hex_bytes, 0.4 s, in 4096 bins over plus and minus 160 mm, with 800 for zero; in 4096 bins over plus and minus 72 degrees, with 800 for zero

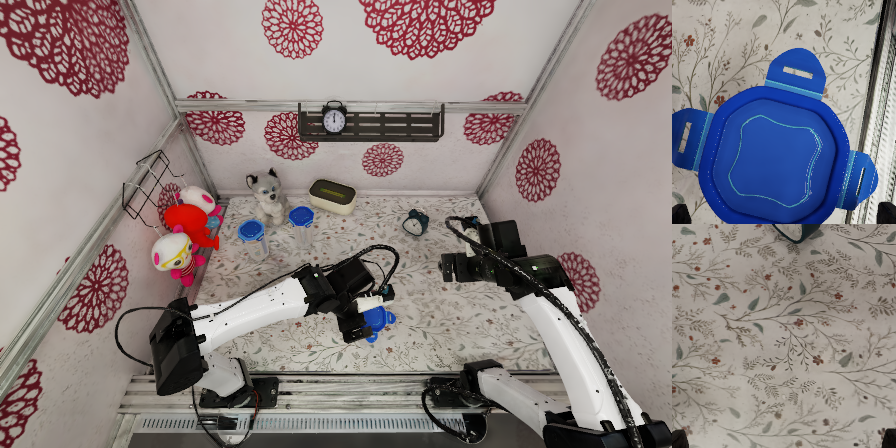R 321 617 379, -5 82 58, 100 0 9, 92. L 68 709 279, 46 89 8, 20 -1 -98, 93. Camera 879, 0 77 64, 100 0 0

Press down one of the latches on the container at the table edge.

8008008008008008000027E380980F8057F17F6001
